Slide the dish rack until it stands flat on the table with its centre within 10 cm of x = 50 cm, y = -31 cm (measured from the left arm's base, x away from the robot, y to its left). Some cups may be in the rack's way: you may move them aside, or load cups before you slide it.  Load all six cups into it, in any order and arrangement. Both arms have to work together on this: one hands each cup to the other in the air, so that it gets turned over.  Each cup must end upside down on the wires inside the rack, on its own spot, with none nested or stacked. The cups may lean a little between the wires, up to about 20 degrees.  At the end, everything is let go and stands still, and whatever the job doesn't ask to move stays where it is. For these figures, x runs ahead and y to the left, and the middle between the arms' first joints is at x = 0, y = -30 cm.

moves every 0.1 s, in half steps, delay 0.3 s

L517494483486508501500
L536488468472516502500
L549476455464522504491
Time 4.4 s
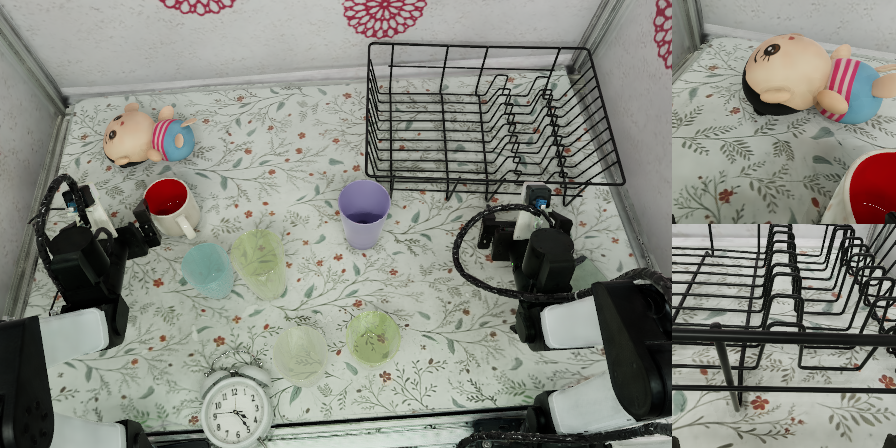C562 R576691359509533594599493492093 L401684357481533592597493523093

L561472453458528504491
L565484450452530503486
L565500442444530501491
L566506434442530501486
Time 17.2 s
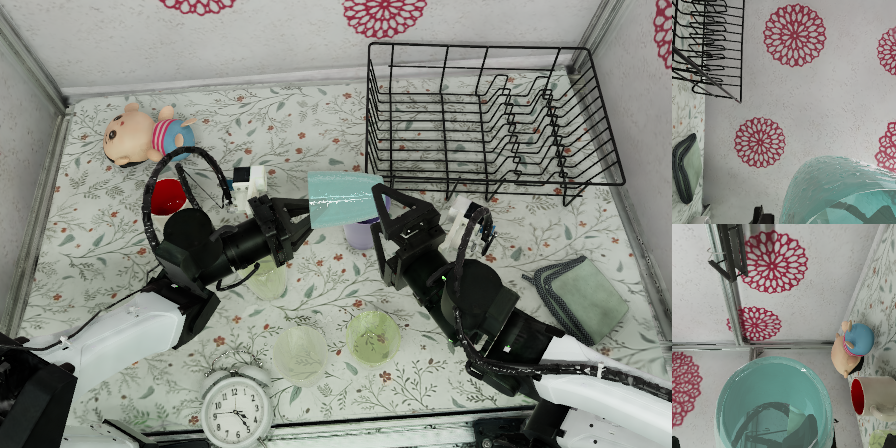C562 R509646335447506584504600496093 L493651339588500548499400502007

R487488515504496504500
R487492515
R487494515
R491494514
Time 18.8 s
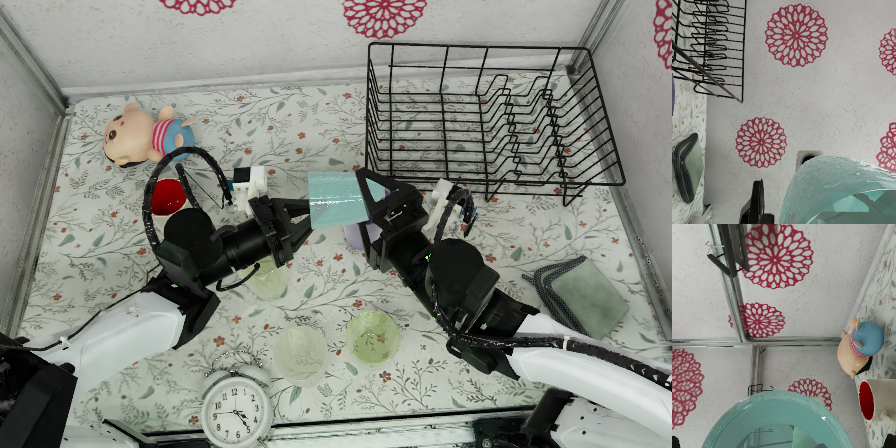C562 R505644340445502583501600498093 L493652339588501548500400502007

R500502500500500500460
R500502500500500500460
R500502500500500500468
R500502500500500498479
R500502500500500498479
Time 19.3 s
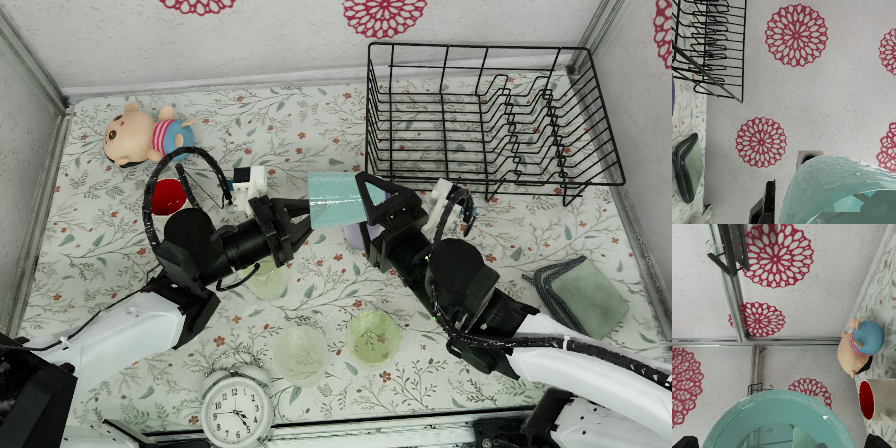C562 R505644340444502583501600498066 L493652339588501548500400502007

R500502500500500498479
L500498500500500500529
L500498500500500500529
L500500500500500500522
hold
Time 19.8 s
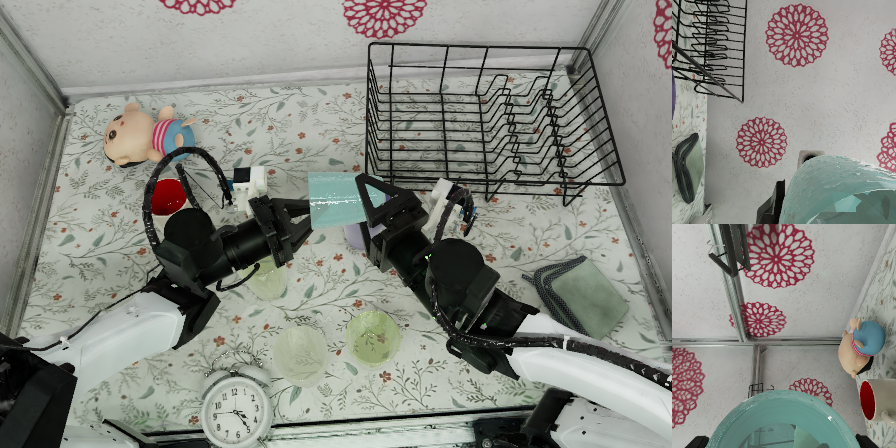C562 R505644340444502583501600498066 L493652339588501548500400502024

hold
hold
R516500507 L480504495500502504500
R529500512500500498490 L459504490502504508500
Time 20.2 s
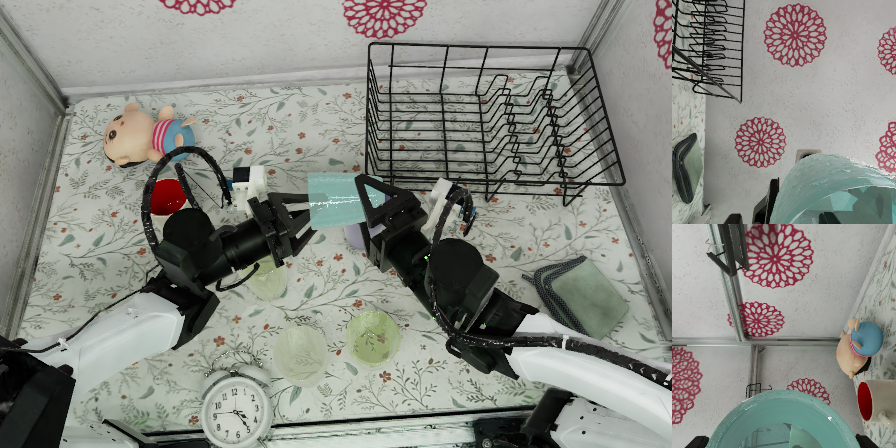C562 R505645340444502583502600499066 L493651339588500548499400502035

R536504534503500486490 L453508479505508518500
R535506546503496478490 L457520474506512528500
R524516564504494466490 L478536467506518536500
R512514573504490460490 L492548467504522542500
R497512552504488468490 L497544476500518534500
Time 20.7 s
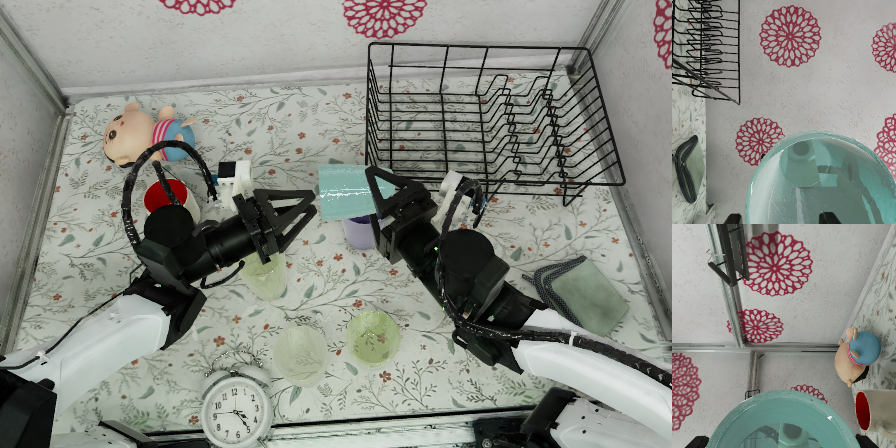C562 R513645347447505585508600499066 L486648337589502546505400494035

R497514552504488466490 L503536476504518534500
R501516556506488462490 L505536474506516534500
R503512560506490466490 L505530476504516532500
R506512566506492462490 L510530473506516532500
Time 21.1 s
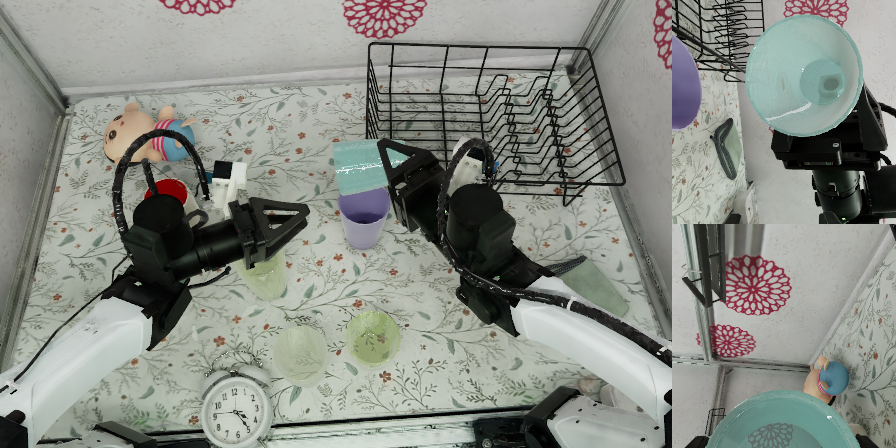C562 R515647357447512584523597500066 L486652334591514540519402490035

R504514566506490460490 L512532469506518534500
R503510560506490464490 L512532469506516532500
R506516564506492462490 L512532471506516534500
R508520569504492460490 L510534471508514537500
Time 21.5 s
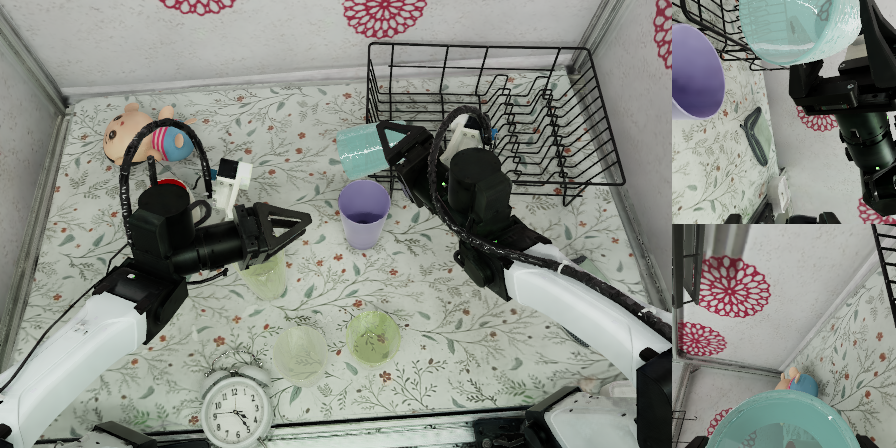C562 R517649369448520583540592503066 L487654332590525535532407483035

R508518563504492464490 L507532474506512534500
R512520567504494462490 L506534472506512536500
R514522567504492460490 L504534472508512539500
R511520561504494464490 L503530474506512534500
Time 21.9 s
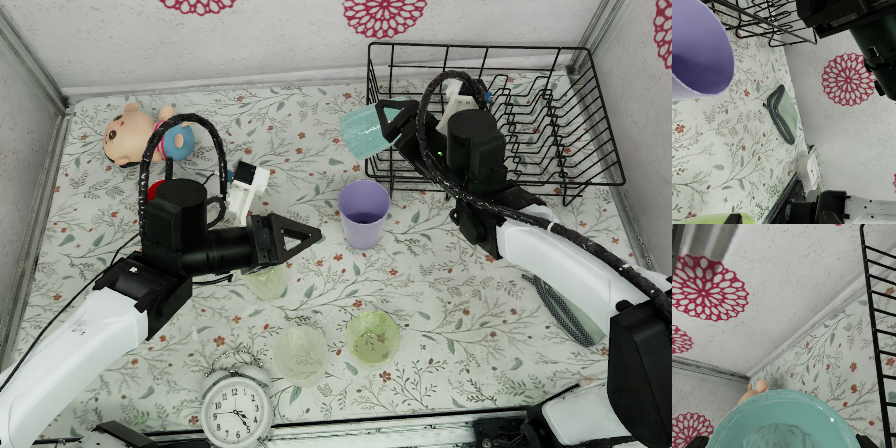C562 R519650381451527583555583506066 L490656328589536529543414475035

R514524565504494462490 L503532474508512537500
R516528567502494460490 L503536474508514539500
R512526563502494462490 L503536476506512534500
R516528567502494462490 L501540476506512536500
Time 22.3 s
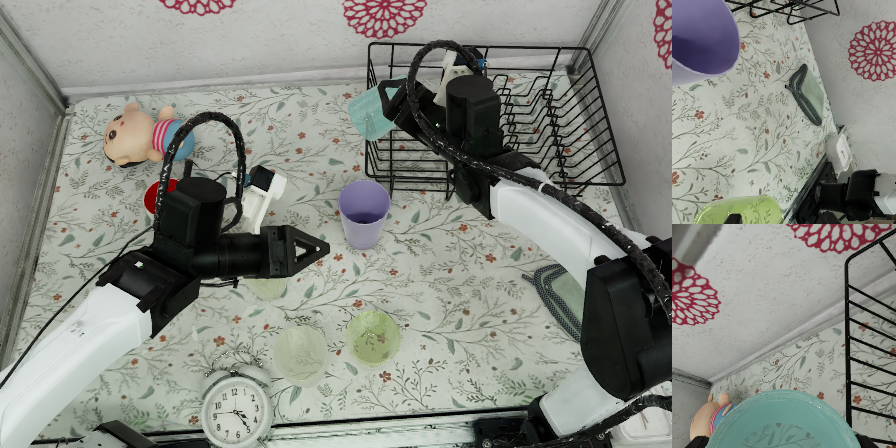C562 R521653392454533582569572509066 L492658324584547526553422466035

R518532567502494460490 L501546476504512540500
R519528561502496464490 L501544478502510538500
R522532565502496460490 L501542478504512538500
R522534567502496458490 L499544476506512540500
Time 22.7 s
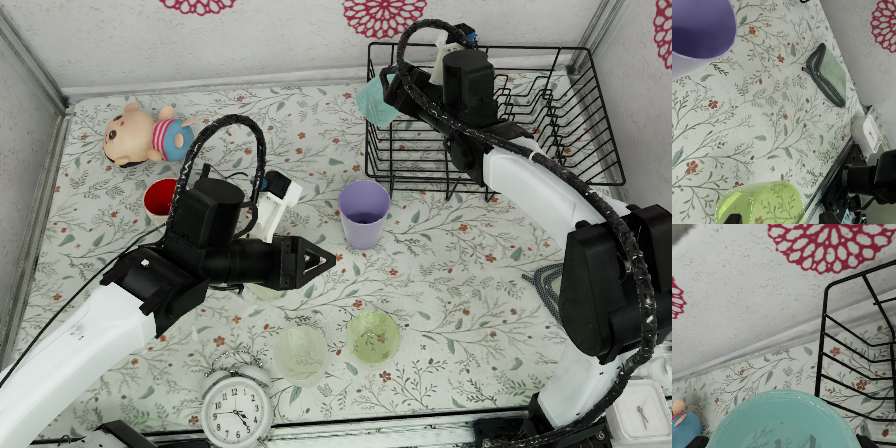C562 R523655403458539582581558513066 L494660320579557523561433457035

R520528565502498462490 L497542478504510538500
R524536566502500460490 L499542476506510540505
R526546568503500456490 L497544476505510544505
R523542557502500462490 L495540480504510538500
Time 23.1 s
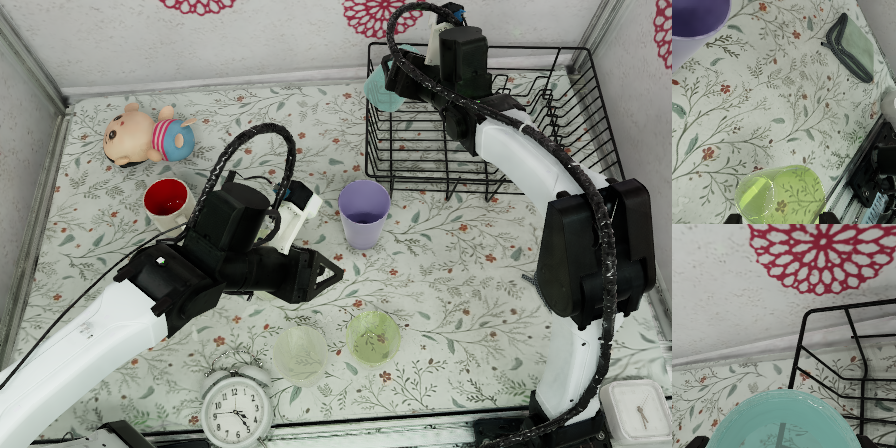C562 R526658415463543582589542518066 L496662317572566521566445448035

R523554555500500462490 L493542480506510540500
R521564553500502460490 L491544477507510545500
R515552545502502466490 L493540480506508540500
R512566539502502470490 L493538478506510540500
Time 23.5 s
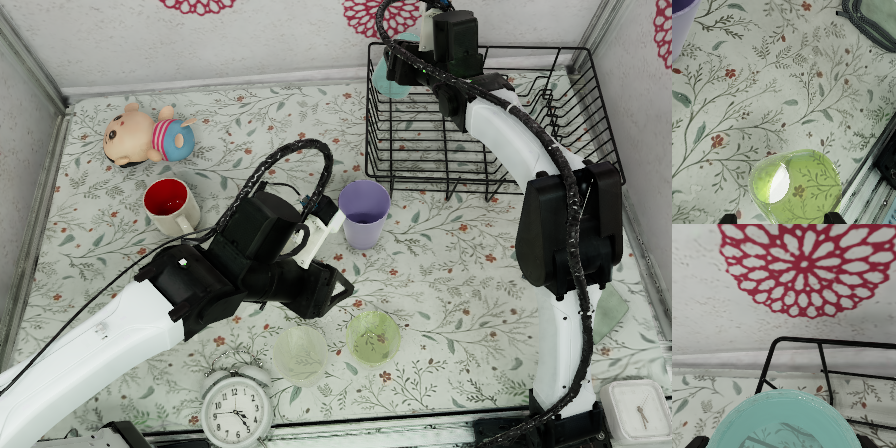C562 R528664425470547583595525521066 L498665314563575521569458441039

R510570531500502472490 L489538481506508540500
R506564532501502476490 L489538481506508540500
R505542524503502482490 L487534485502506532500
R503536516503504490490 L483532489502504528500
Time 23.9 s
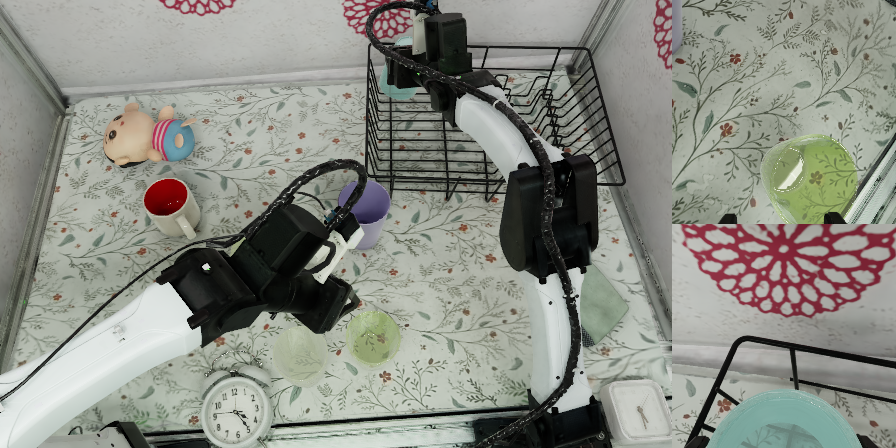C562 R530673432476551583597509522066 L500667310553582522570472434039

R499526510502504494490 L482530491500502528500
R497524512504504496490 L487528489501502526500
R495526512504504498490 L489526487501504524500
R493526512 L485526489499502524500
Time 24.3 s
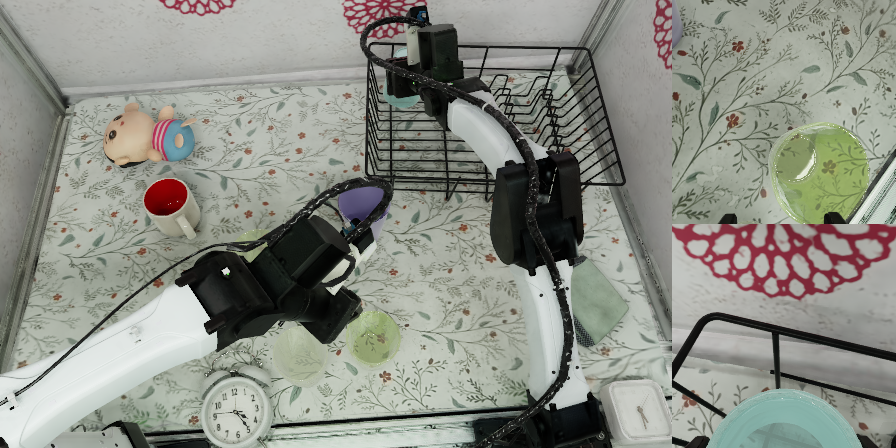C562 R531680434480553582597502523066 L500669309546586523570482430039

R493522512 L484524491499502522500
R493518510506502500490 L486524491499500522500
R493518510506502500490 L484526491499500520500
R493520510 L484526491499500522500
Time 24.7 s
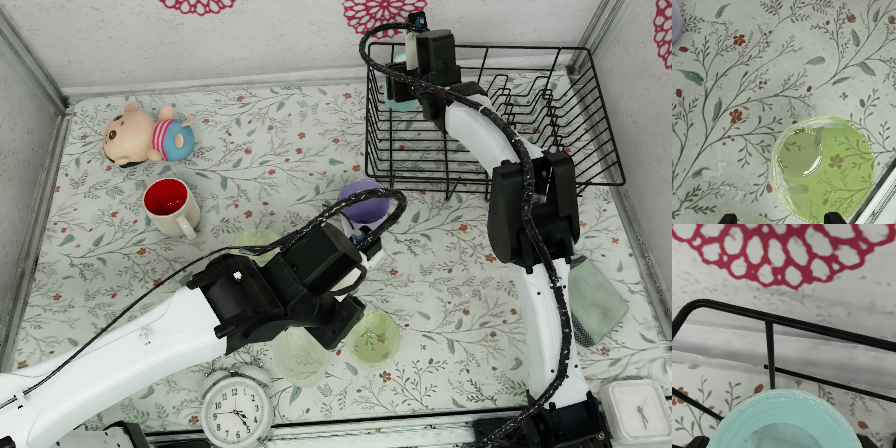C562 R531684435481554582597501522066 L501670307542588524568487428039

R494520508 L484524493497500520500
R494522504 L484522495497500518500
R494518502 L484520495495500514500
R496516502 L484520495495498514500
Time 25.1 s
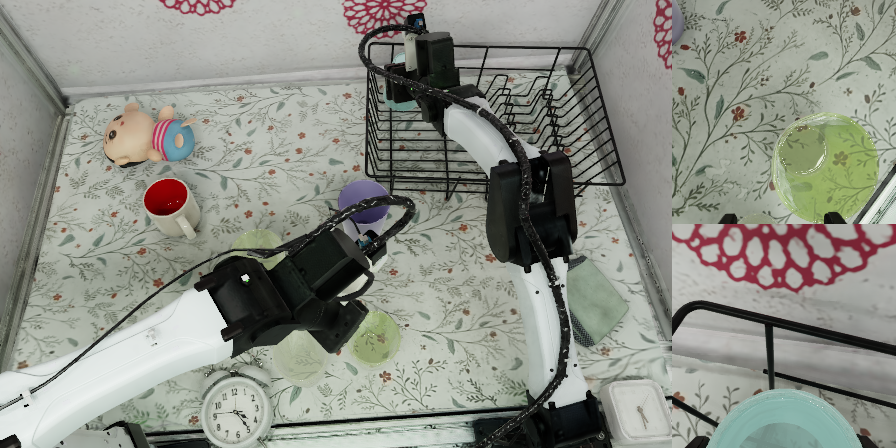C562 R531685436480552583597500523066 L502671306539589524568490427039

R496516502 L484520495495498514500
R496516502 L486518495495498512500
R496516500 L490512495498498508500
R498516498 L494504496
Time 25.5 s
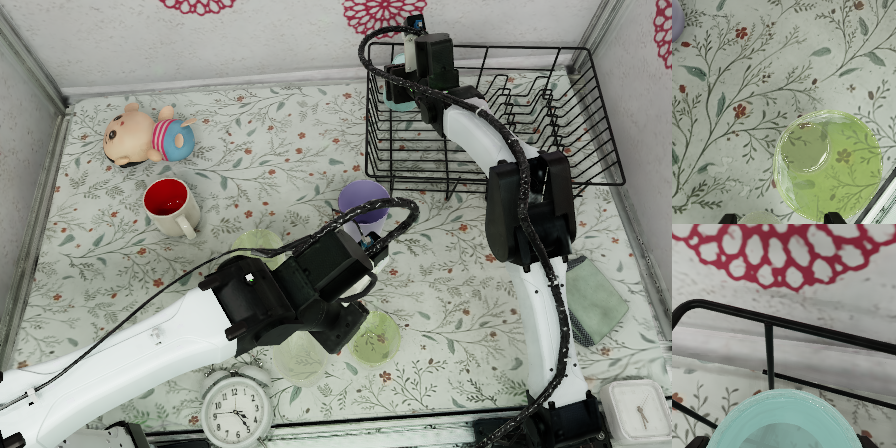C562 R531685436480552583597500523066 L501672306537590524568492427039

R498516496
R498516496
R500514496
R500514494
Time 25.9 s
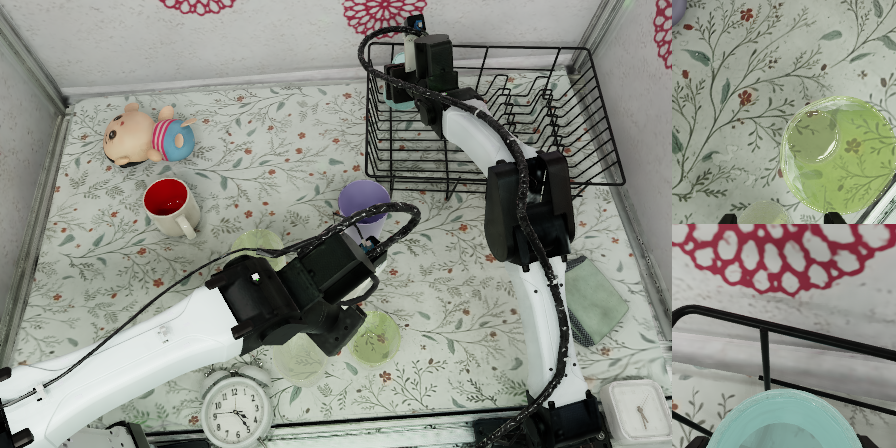C562 R531686437482550585598500521066 L500673306533592523568494427039

R500514494
R500514494
R500514494494500500490
R500514494494500500490
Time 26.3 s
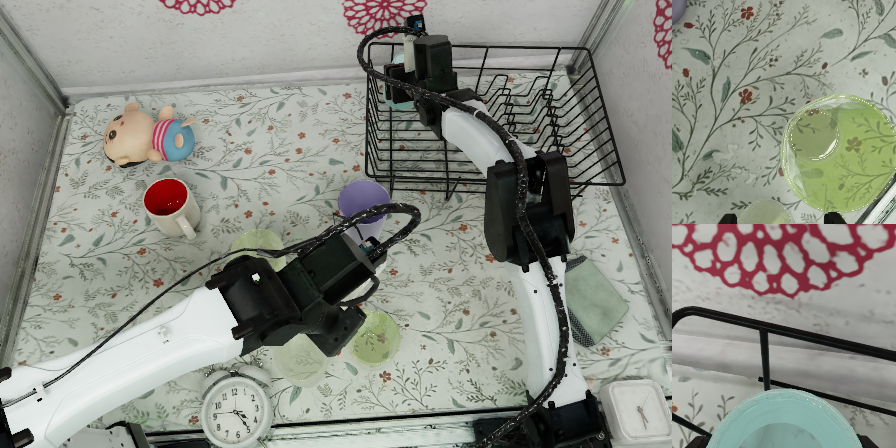C562 R531685437482549585598500521066 L499673306533592523568494427039

R500514494494500500490
R500514494494500500490
R500514494
R500514494
R500514494
R500512494
R500512494
R500512496
R500512496
R500512496
R500506496496500498515 L514526509
R500502496496500498515 L523550515
R500500496496500498513 L527562518
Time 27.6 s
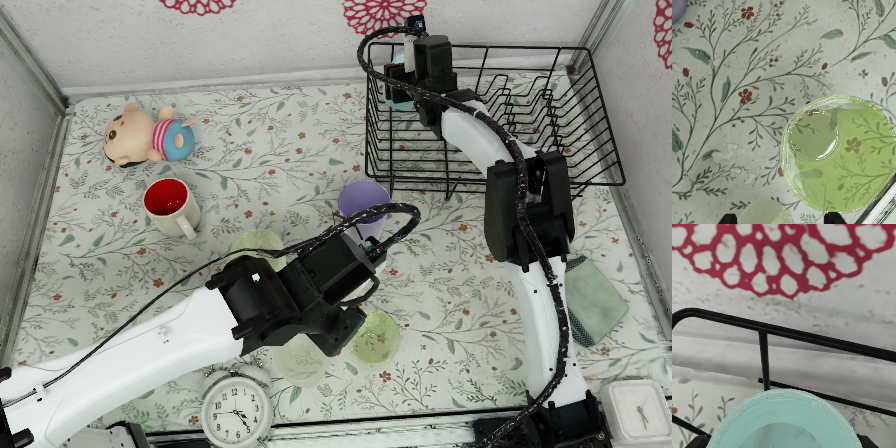C562 R531685437482549585598500521066 L499673306533592523569494428039

R500454502508498500500 L521576515
R500412508518498503500 L513570511
R499390512524498503500 L512562509
R497372514528498504500 L508554506
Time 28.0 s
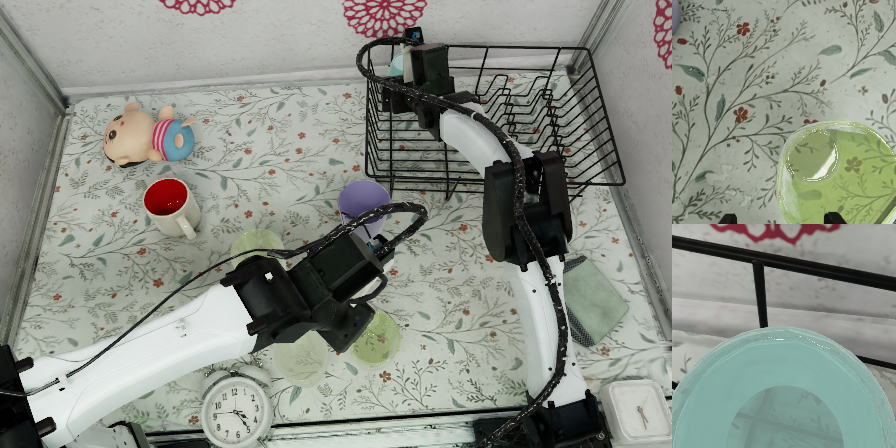C562 R531694433484560578598501520079 L504679308534591524569493428039

R495356518532498504500 L506548504
R495350522536498506500 L500540502
R495348526538496506500 L494532498
R492354528538496506500 L490528495496500506500
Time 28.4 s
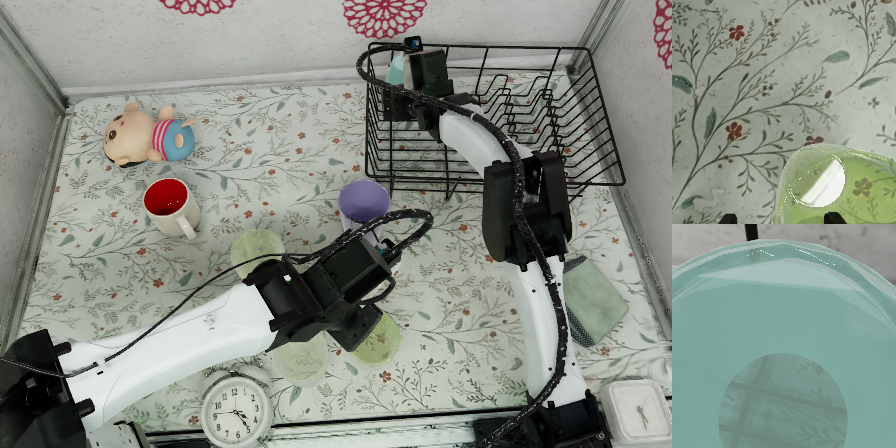C562 R532698430485565574598501519079 L506684310535590524569493428039

R492356528538496506500 L490534495496500506500
R495354526536496506500 L490540495496500508500
R495354526536496506500 L490540495496500508500
R494354528538498506500 L488536495496500508500
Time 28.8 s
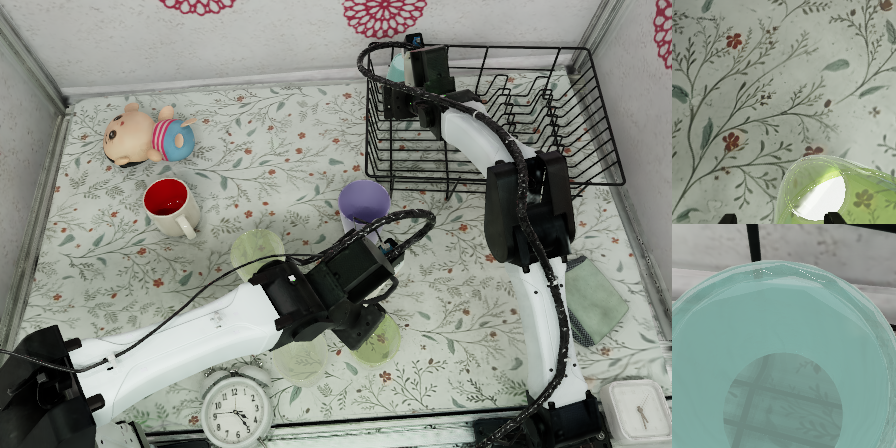C562 R532695430485565575598501519079 L508685311536590525568493427039

R492354530540496506500 L486532493496500508500
R492356530540496506500 L486528493496500506500
R494358530540498506500 L486530493496500508500
R492358532540496506500 L484530493496500508500
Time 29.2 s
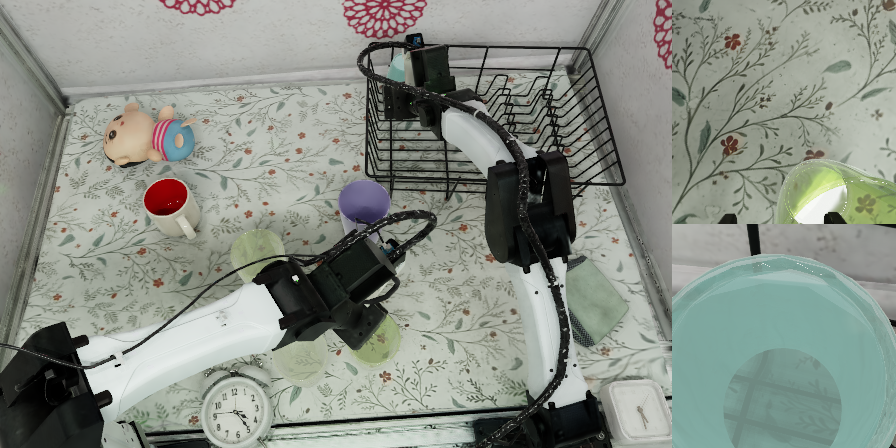C562 R532695430485566574598501519079 L508686311536590525568493427039

R492360530538496506500 L488530495496500506500
R495376524534498504500 L494526498
R493406518526498503500 L502520502
R495438516518498503500 L506512504
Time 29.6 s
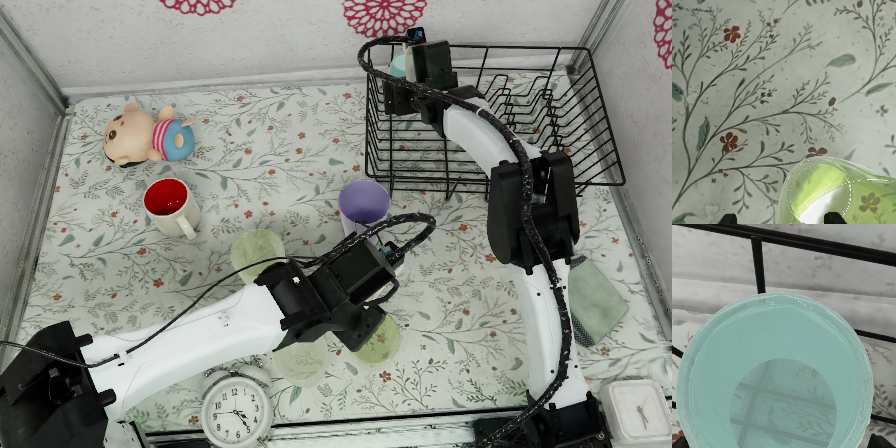C562 R532687430484561578598501520079 L507689310534591523569493428039

R497460516514498501500 L504508504
R497464516514498501500 L502504502
R495466516514498501500
R495464516514498501500
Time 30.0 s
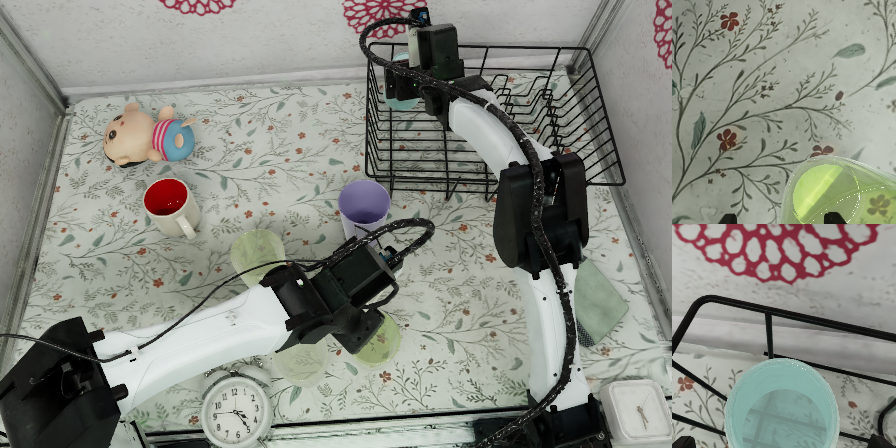C562 R532679431483557580598501520079 L507691311533591523569493428039

R495466516514498503500 L498504500
R495466516514500503500 L498504500
R495468514512500503500
R495474510510500503500
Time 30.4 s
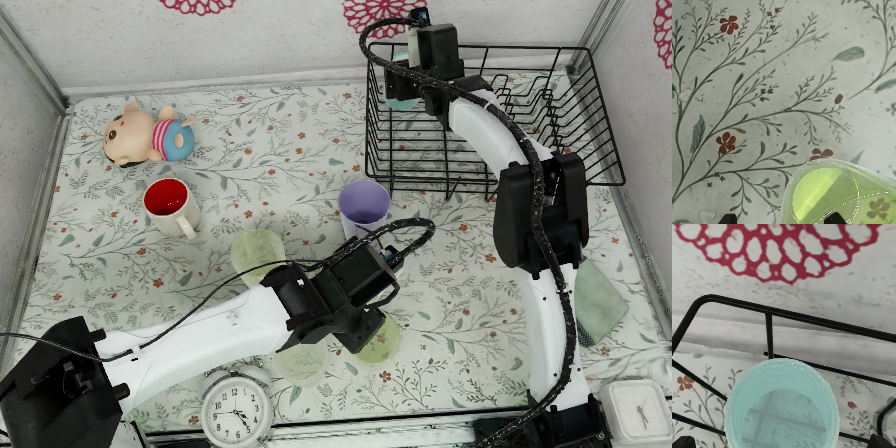C562 R532679431483556581598500521079 L507691311534591523569493428039

R500484506
R500496502
hold
hold
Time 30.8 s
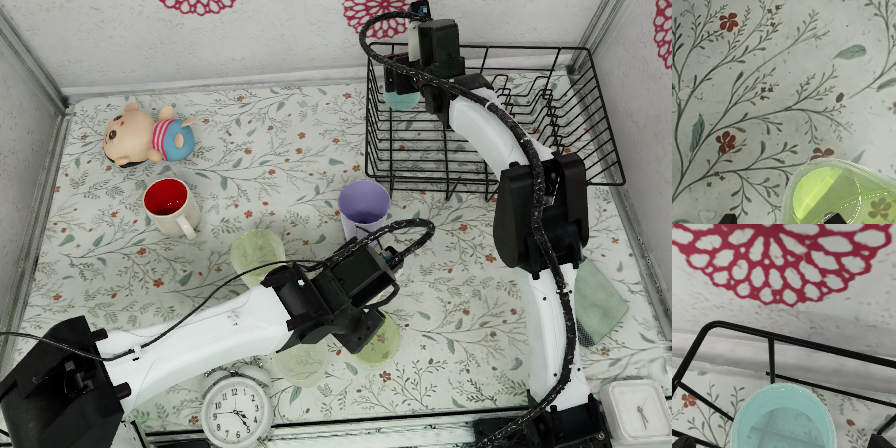C562 R531675433482552584598500521079 L507692311533591523569493428039

hold
R500504498
R500504498
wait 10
L500500500500502500460
L500500498500502500460
L500500498500500500482
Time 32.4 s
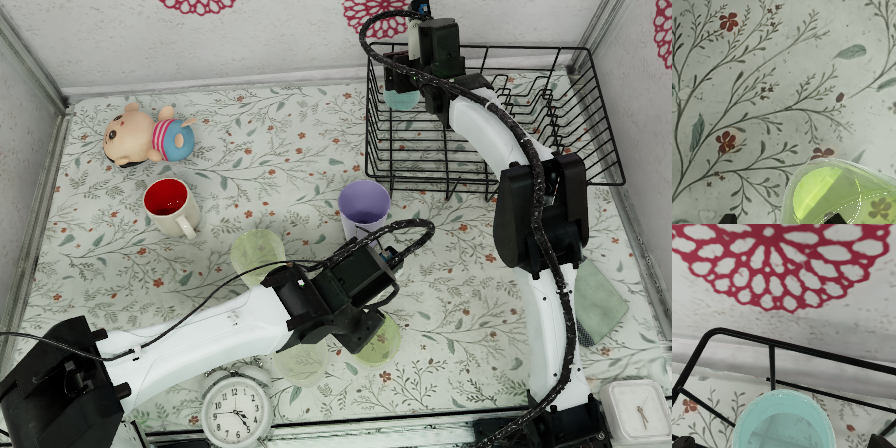C562 R531675433482551584598500521079 L507692311533591523569493428039

L500498500500500500493
L500496502500500500493
L502496502500500500493
R498492472495500510500 L502470500498498496493
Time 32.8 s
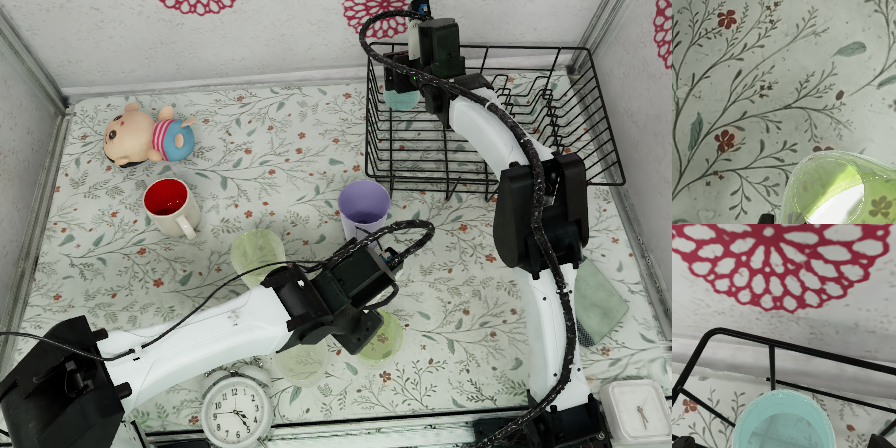C562 R531675433482551584598500521079 L507692310533592523568493427007

R495480446495500520500 L502444500498496492493
R490464425494500532514 L504428500495492482493
R484440427500502540514 L508414504492488471493
R481440449506502536508 L508418506494486468493
R479448449504500538500 L507422510490484463493
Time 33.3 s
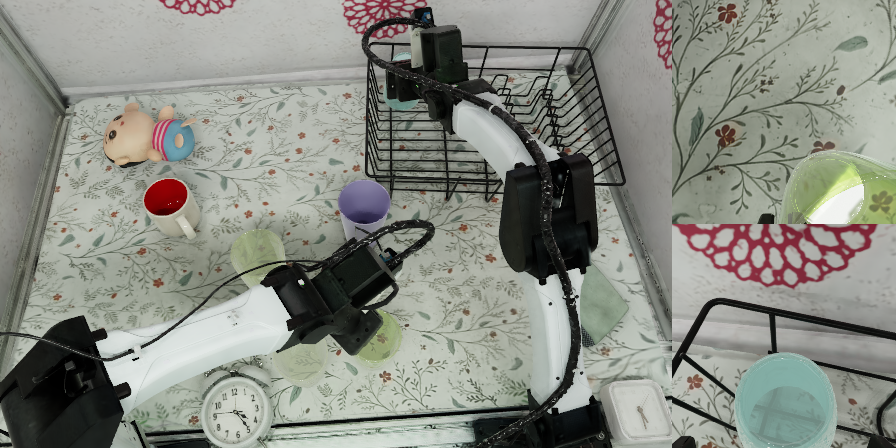C562 R532676425480556580598506520085 L506691310532592521568493427007

R477462443500500538500 L510428509488482459493
R481478445496500534500 L510438509488484461493
R479468443496500536500 L507442510488484457493
R477460441498500540500 L507446512489484455493
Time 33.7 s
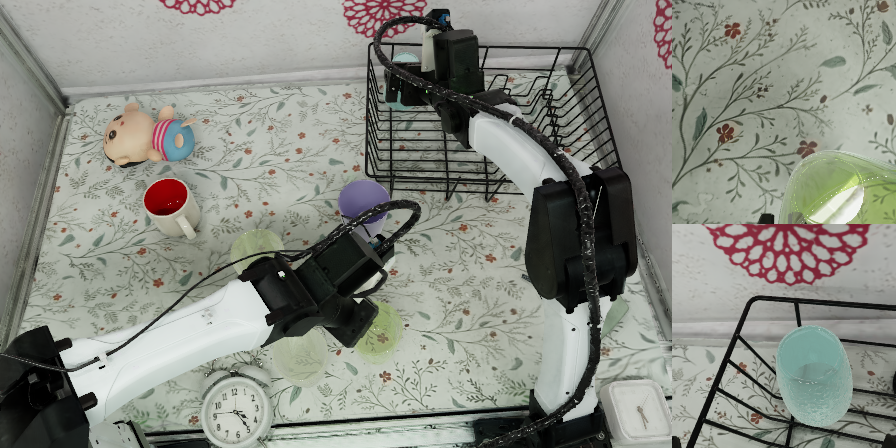C562 R531667414473552581596522518092 L506683311542589520572481433007

R481466445498500536500 L505448514488484457493
R481464441498500538500 L507444520489484455493
R479462439498500538500 L511438523489484451493
R481470443496500536500 L509442523491486453493
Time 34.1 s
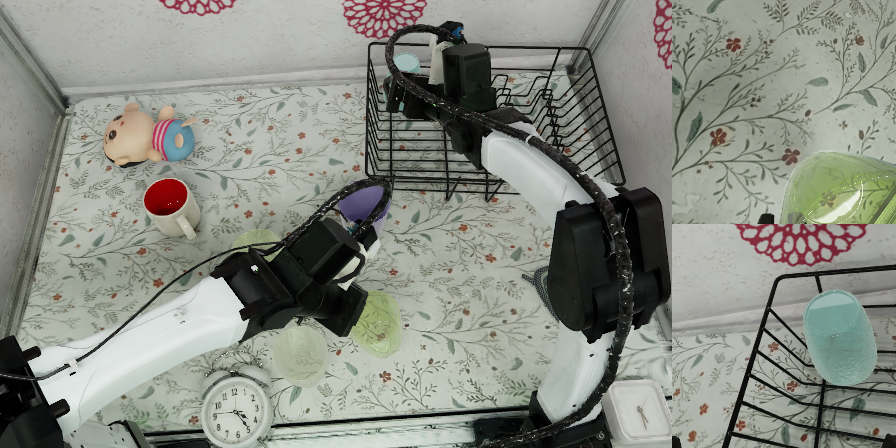C562 R529662402465550580591538516092 L505680313553583518574466442007

R479468441496500536500 L509440523491486451493
R480466437496500538500 L509436525493486450493
R483476443496500534500 L509436523495488452493
R481476439496500536500 L509432525495486452493
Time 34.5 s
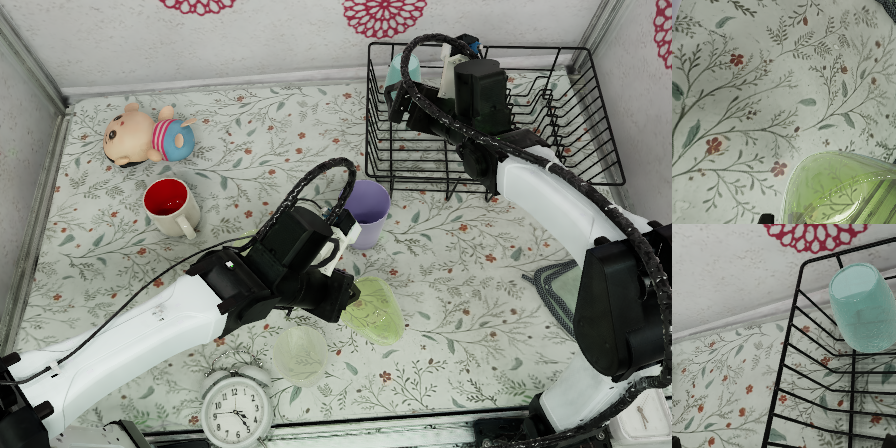C562 R528656392459545579584552515092 L503677316563575518573451452007

R482474437496500540500 L508428527493486448493
R483482443494500536500 L509430525495488452493
R481482441494500536500 L507430524495488450493
R482480437496500538500 L506426526495488448493
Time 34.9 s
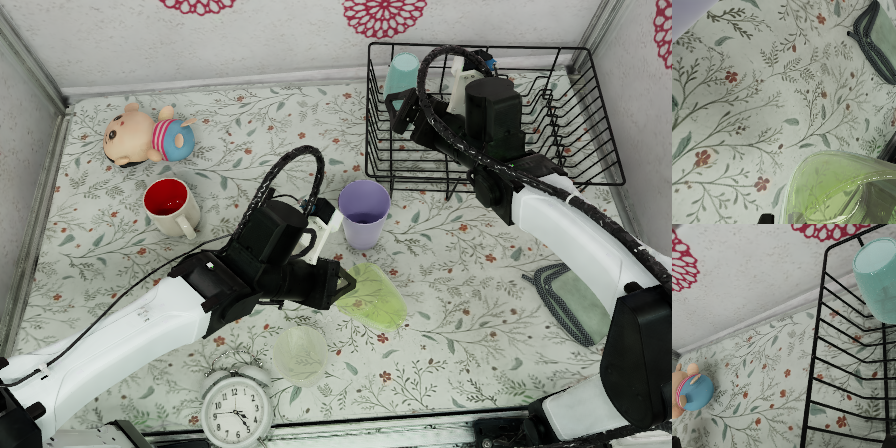C562 R526652380452539579574566512092 L502675319573566521568437462007

R483490443494500534500 L507426522497490452493
R483490439494500536500 L504422526497490450493
R484486437494502538500 L504418526499488448493
R483494441494502534500 L503422524501490452493
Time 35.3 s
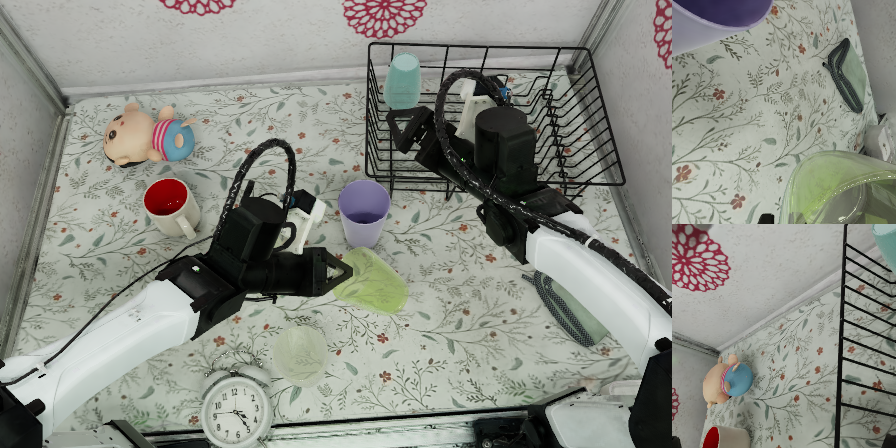C562 R524649367446533578563577510092 L500673323580555524560424474007

R485492439494502534500 L501420524501488450493
R487492439494504536500 L501414526501488448493
R491498447492506532500 L499418524501490452493
R493496446492506534500 L497418526501488452493
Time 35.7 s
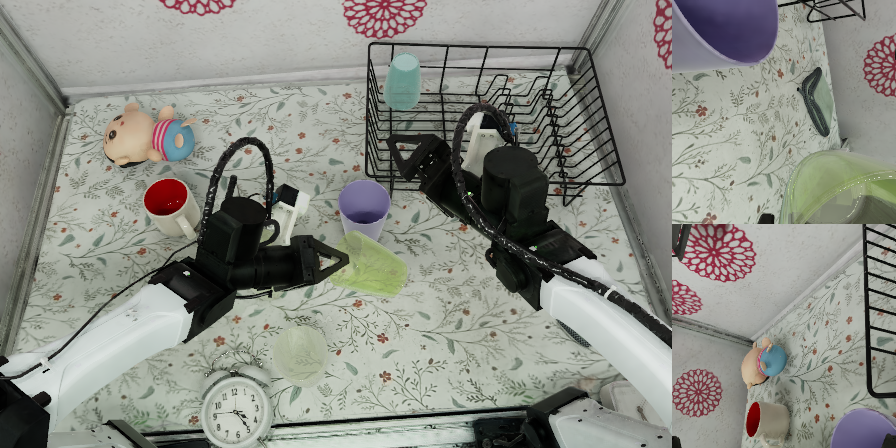C562 R522647355440526576548587509092 L500669327586543528548414484007

R493492444492508536500 L496418528501488450493
R495498450492508532500 L495428524501490454493
R495496448492508532500 L493432526499488454493
R497496452492510532500 L493432526499488454493
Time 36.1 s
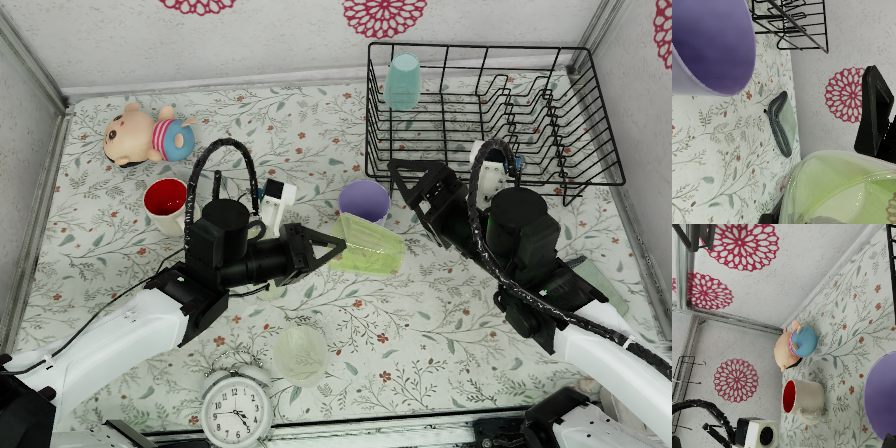C562 R520646342436518575534594506092 L499664331589529535533406492007

R499500454492510530500 L493432524501488456493
R499502476493510522500 L493438520504492466493
R503500488493512518500 L491440520506492468493
R502502492493512516500 L491442518508490472493
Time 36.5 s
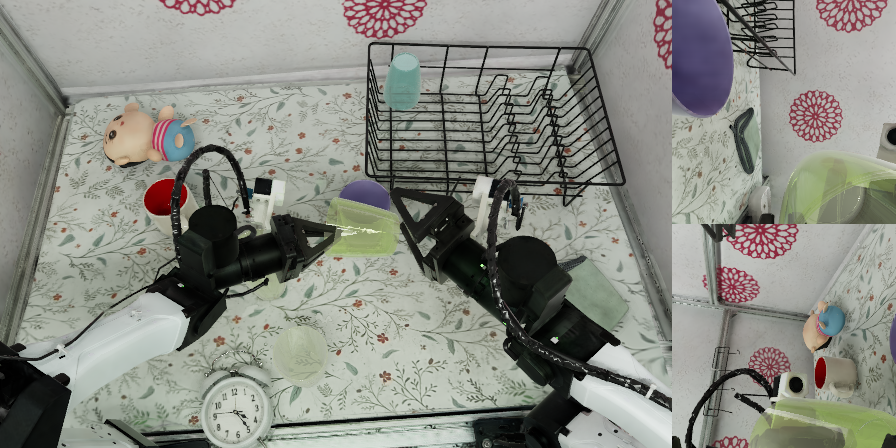C562 R518644329433510573518598504092 L498661334590517539518402500007

R499508488493510514500 L491450518507490474493
R499512490493510510500 L489454515505492476493
R502506494495510510500 L491454514507492478493
R502504498498510508500 L489456511507492480493
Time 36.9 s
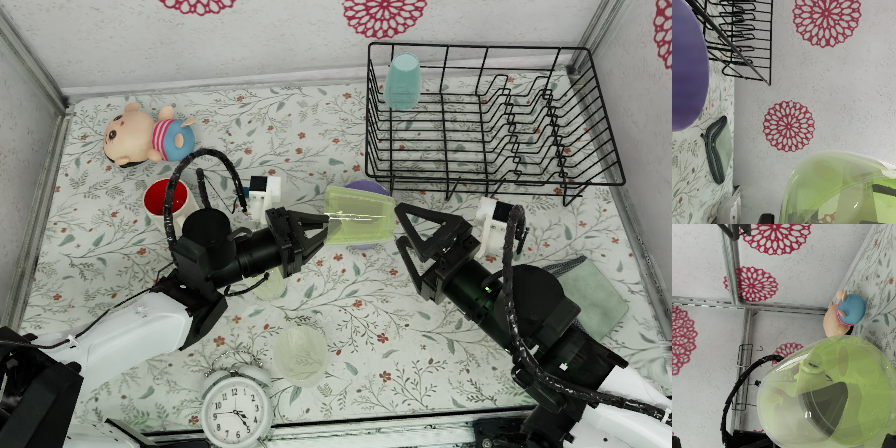C562 R517643324433505574509600501092 L497658336590509543508400503007

R502506498498510506500 L489458511509492480493
R498510498496508504500 L491460512509494482493
R498508498496508506500 L491462512507494482493
R500508504496508504500 L491462510509494484493
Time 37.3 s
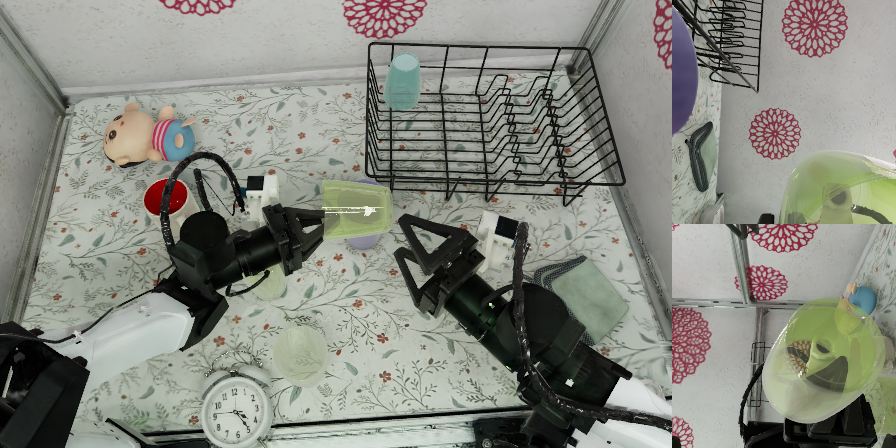C562 R518642321434501575503600501092 L497657338589505545503400505007

R500512508498508500500 L492460508511496487493
R499510512498508498500 L492464506511496489493
R499510512498506498500 L492466504511498491493
R497510512 L492468504511498491493
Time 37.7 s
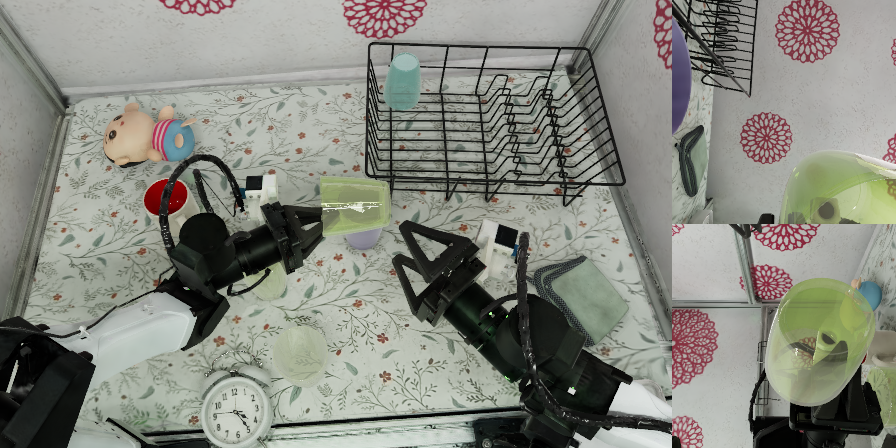C562 R518641319434500575499600500092 L497656338588502547499400507007

R497510512 L492468504511498491493
R495510510 L494470502510498493493
R498510508 L496476500508498494493
R500504504 L498484500506500496493
